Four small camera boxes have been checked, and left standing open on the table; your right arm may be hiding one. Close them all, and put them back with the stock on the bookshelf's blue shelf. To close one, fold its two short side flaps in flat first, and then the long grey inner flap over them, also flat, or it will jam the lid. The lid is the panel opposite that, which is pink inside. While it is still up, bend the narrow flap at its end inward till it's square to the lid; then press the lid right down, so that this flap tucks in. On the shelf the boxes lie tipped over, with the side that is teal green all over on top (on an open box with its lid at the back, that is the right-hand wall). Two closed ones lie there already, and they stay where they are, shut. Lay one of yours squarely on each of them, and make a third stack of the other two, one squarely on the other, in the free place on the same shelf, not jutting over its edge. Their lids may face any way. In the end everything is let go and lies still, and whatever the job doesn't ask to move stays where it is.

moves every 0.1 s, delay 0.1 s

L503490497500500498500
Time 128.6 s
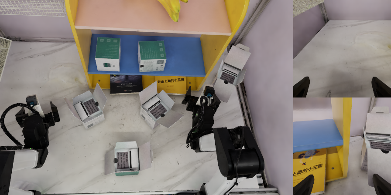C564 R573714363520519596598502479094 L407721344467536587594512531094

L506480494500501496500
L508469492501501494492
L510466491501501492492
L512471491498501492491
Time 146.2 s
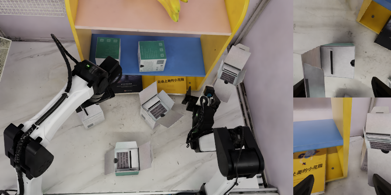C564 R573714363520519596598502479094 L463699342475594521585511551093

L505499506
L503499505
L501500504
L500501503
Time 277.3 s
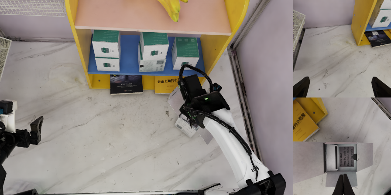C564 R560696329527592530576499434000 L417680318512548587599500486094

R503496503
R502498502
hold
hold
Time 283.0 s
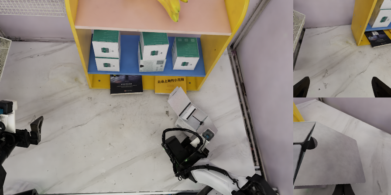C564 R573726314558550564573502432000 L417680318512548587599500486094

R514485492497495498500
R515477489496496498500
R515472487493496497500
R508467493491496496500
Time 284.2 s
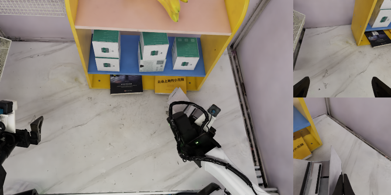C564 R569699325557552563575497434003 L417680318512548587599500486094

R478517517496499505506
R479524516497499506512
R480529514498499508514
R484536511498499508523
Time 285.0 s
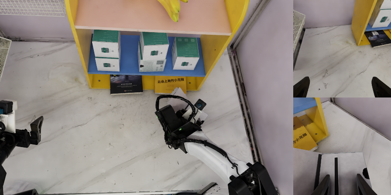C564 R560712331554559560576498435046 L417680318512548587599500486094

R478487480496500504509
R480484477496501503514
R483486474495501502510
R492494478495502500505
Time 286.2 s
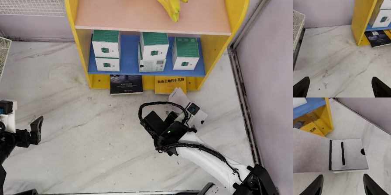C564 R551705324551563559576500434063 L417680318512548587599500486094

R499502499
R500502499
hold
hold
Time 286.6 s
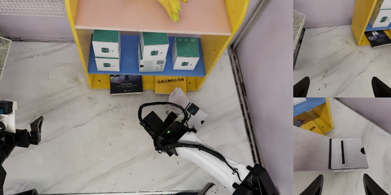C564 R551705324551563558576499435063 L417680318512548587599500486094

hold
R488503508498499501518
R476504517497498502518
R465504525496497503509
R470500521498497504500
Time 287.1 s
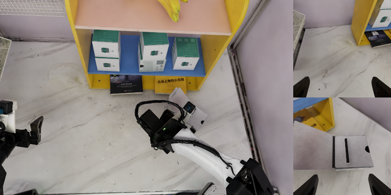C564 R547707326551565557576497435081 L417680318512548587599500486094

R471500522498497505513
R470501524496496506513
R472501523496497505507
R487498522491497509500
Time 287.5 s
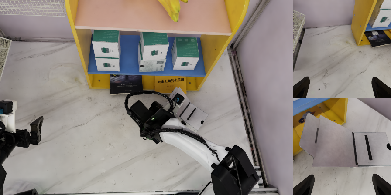C564 R536708334546570555578498438093 L417680318512548587599500486094

R503496521486499512500
R513493523481499515500
R514494523479498517500
R513497517477495517500
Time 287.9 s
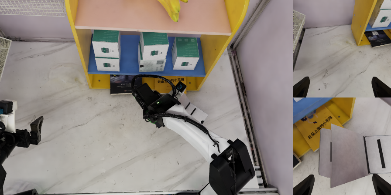C564 R539706342536582544576501435093 L417680318512548587599500486094

R514498512475494517500
R521495498478494515500
R526491487482494513500
R521492481487494509500
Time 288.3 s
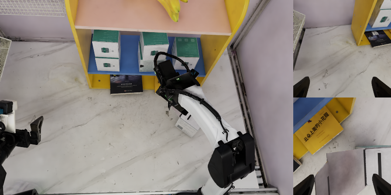C564 R547705346523594525576499435093 L417680318512548587599500486094

R522485479491494508500
R526478479494495509500
R524480482495496507500
R526483482494497507500
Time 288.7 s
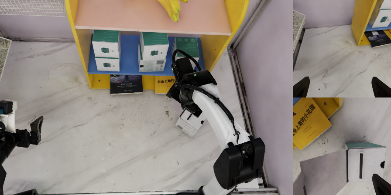C564 R556702341516597517577499436093 L417680318512548587599500486094

R523488482492496507500
R510500491489496511500
R498510501487497514500
R489518506490497512500
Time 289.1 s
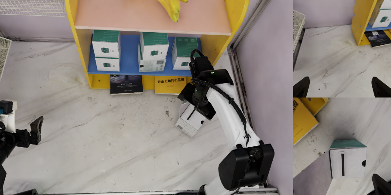C564 R562701338509599507577498437093 L417680318512548587599500486094

R488526506492497509500
R491524502496498506500
R494523504499498505500
R495524505500499503500
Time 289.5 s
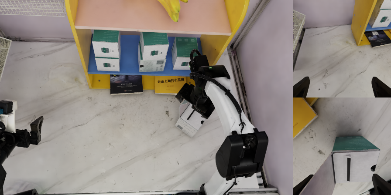C564 R559709338502600499578497438093 L417680318512548587599500486094

R495525506500499503500
R496518506
R499517501
R504495493499499497500
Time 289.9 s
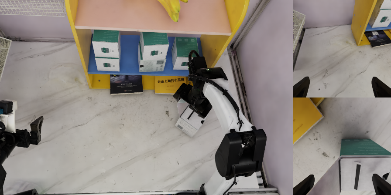C564 R557711341499600503579502438093 L417680318512548587599500486094

R509473489502500494500
R514465484503500492500
R517458485506500493500
R524459482508500494500
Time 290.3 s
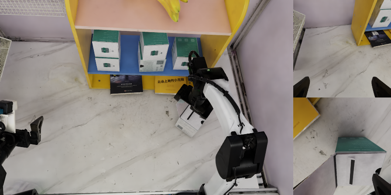C564 R559706338504600503579499439093 L417680318512548587599500486094

R531466477507500496500
R527477480504500497500
R530495476500499498500
R529508475497498500500
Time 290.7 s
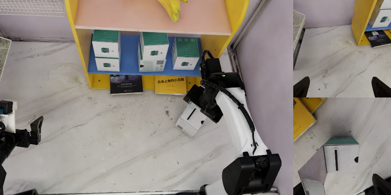C564 R566698332506599509578501437093 L417680318512548587599500486094

R524510479497497501500
R521513484498498503500
R517518487499497505500
R512516489500497505500
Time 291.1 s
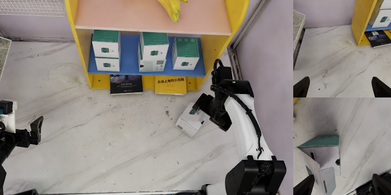C564 R574705325505600501578496437093 L417680318512548587599500486094

R510517492500497505500
R507517497501497505500
R504518499502497504500
R503517501503498503500
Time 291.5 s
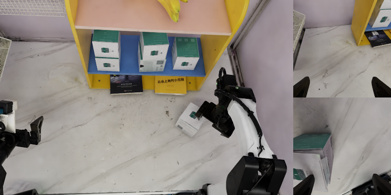C564 R577712321502600496578496438093 L417680318512548587599500486094

R501514504504498502500
R500516505504498502500
R500515503502499502500
R500514503
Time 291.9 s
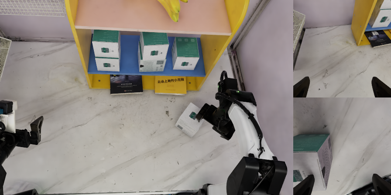C564 R577713320501600498579498438093 L417680318512548587599500486094

R499497504
R497480506
R486479512505499503500
R477481516510499505500
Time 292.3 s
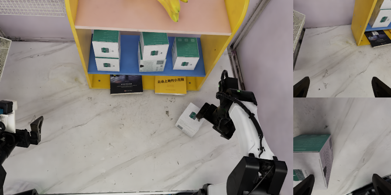C564 R577710323500600500579500439093 L417680318512548587599500486094

R473490513510499507500
R480491511510500506500
R483493511510501506500
R484494511509501505500
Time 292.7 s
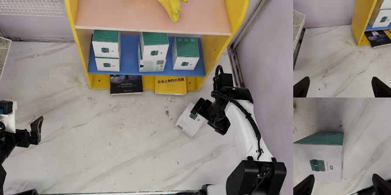C564 R570709325496600506580507440093 L417680318512548587599500486094

R484495511509501505500
R486494510509501505500
R488494509509501504500
R489493509508501504500
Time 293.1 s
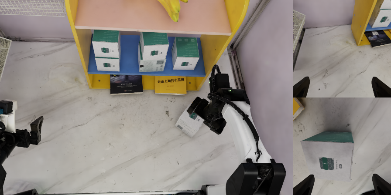C564 R567709327493599510579511440093 L417680318512548587599500486094

R488493509508500504500
R489494509508500504500
R491494507507500504500
R494494505506501503500
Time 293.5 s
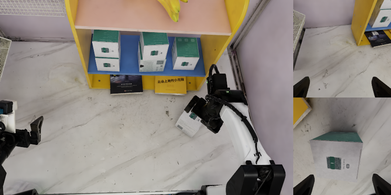C564 R564709328492599513579514441093 L417680318512548587599500486094

R496493505505501503500
R497494504505500502500
R497494503505500502500
R497494503505500502500
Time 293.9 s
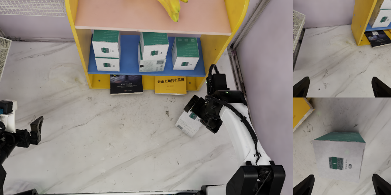C564 R564709329491599514579516440093 L417680318512548587599500486094

R497494503504500502500
R498497503
hold
hold
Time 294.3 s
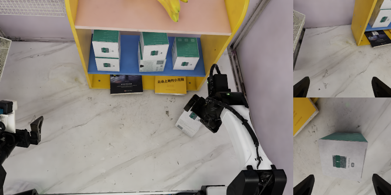C564 R563707330489598518578519441093 L417680318512548587599500486094

hold
hold
hold
R500507500
R500513501
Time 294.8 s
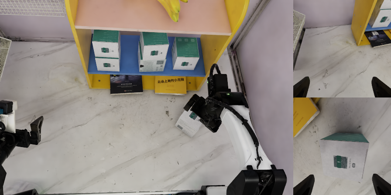C564 R563708330489598518578520441093 L417680318512548587599500486094

R499518502
R499520504
R496515507
R495510509
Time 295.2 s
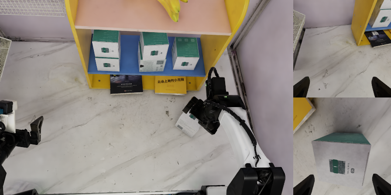C564 R563713329489598518578520441093 L417680318512548587599500486094

R493507510
R493507510
R496508508496502496500
R498510508494502492500
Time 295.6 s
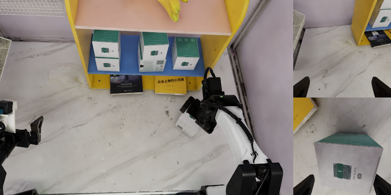C564 R560715330489598517579519441093 L417680318512548587599500486094

R499510508492502489500
R501509508492502488500
R504512507494502490500
R507517505496502492500
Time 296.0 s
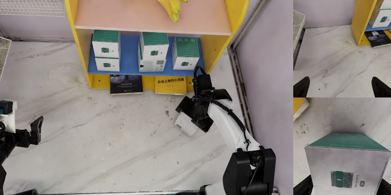C564 R559718331498600509579507440093 L417680318512548587599500486094

R508521504497502493500
R509525502497501493500
R507521501496501494500
R506515500497501495500
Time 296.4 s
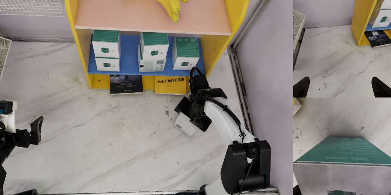C564 R560724332502600507579503439093 L417680318512548587599500486094

R505508501498501496500
R505505500499500497500
R505505499498500497488
R504506498498500497488
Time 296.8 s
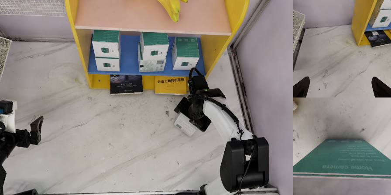C564 R561724333503600508579502438088 L417680318512548587599500486094

R503505499498500497493
R503505499498500498500
R503505499498500498500
R503504499
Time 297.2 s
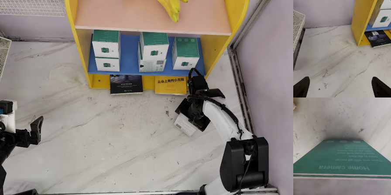C564 R561724333504600507579502438084 L417680318512548587599500486094

R503504499498500498485
R503504499498500498485
R503504499498500498487
R503504500498500498488
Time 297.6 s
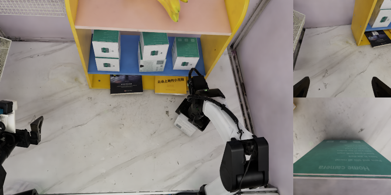C564 R561724333504600507579502438081 L417680318512548587599500486094

R503504500498500498488
R503504500
R503488501505499494490
R503472503512499489490
R502462507519496487490
R502454511525495488490
R503451517529494490490
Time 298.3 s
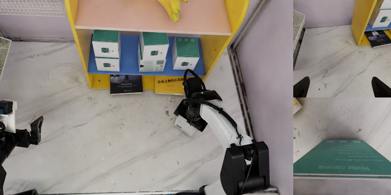C564 R560720332513598516582499442081 L417680318512548587599500486094

R502452522530493491490
R500454525530492491490
R499453527531491491490
R498450528532490491490
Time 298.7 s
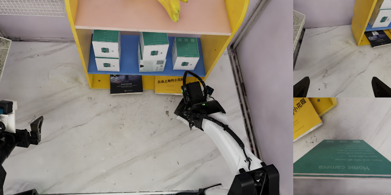C564 R559711335518590539586504449081 L417680318512548587599500486094

R498447529534490491490
R498444530535490491490
R497441530536491491490
R497439531536491492490
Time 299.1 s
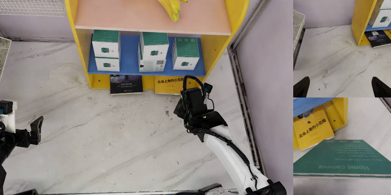C564 R559704338520578559592507461081 L417680318512548587599500486094

R496436531537491492490
R496433531538490493490
R495430530539490493490
R494426529540490494490
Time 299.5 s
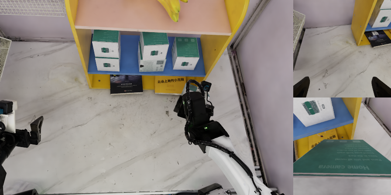C564 R558697343518562577596506473081 L417680318512548587599500486094

R493423529541490494490
R494430523535493497490
R495428522535493497490
R495425520537492498490
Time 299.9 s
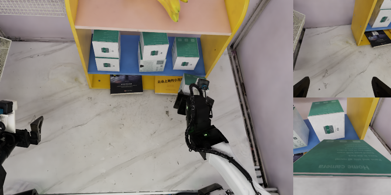C564 R556690348514544589599503483081 L417680318512548587599500486094

R494421520539490497490
R495427515534492499490
R494423515535491499490
R493422514537490498490
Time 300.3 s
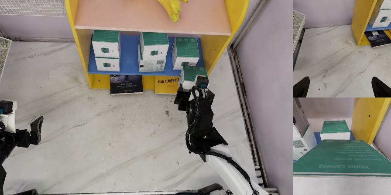C564 R555684352509529595600500490081 L417680318512548587599500486094

R493422514539488497490
R494432510533490498490
R494438505527493500490
R494443500523495502490
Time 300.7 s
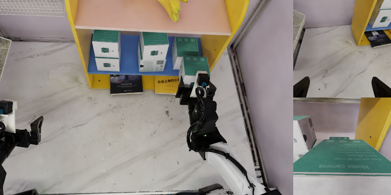C564 R554676357503511599600497498081 L417680318512548587599500486094

R496448498520496502490
R497452498518497502490
R498455498517497503490
R498457498516497503490
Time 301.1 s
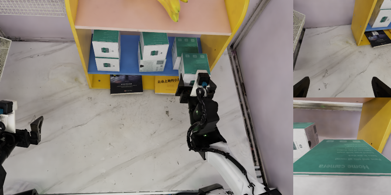C564 R554674357501507600600496499081 L417680318512548587599500486094

R499461497515498503490
R501466497513499503490
R501472498510500502490
R501481499507500502490
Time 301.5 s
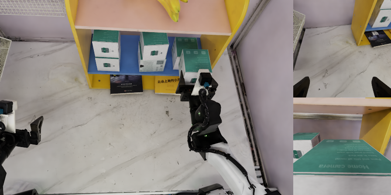C564 R553666356499496600600498501081 L417680318512548587599500486094

R501490500503501501490
R500497501
hold
R501502501
